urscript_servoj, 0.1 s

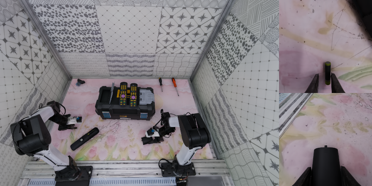R joints 8 101 36 -33 -52 -101, 184 -143 15, -20 77 -60, 97 25 0, 50. L joints 23 102 61 -51 12 108, 281 388 28, 4 -22 -98, -99 -10 -2, 18. Camera -86 -51 896, 60 -4 -80, -3 -100 2
servoj([0.1357, 1.7563, 0.6340, -0.5819, -0.9130, -1.7638]) # right
rq_move(118) # right
servoj([0.3997, 1.7765, 1.0673, -0.8861, 0.2053, 1.8909]) # left
rq_move(204) # left

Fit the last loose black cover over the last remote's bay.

rq_move(173) # right
servoj([0.4033, 1.8072, 1.0452, -0.8585, 0.2042, 1.8956]) # left
rq_move(206) # left
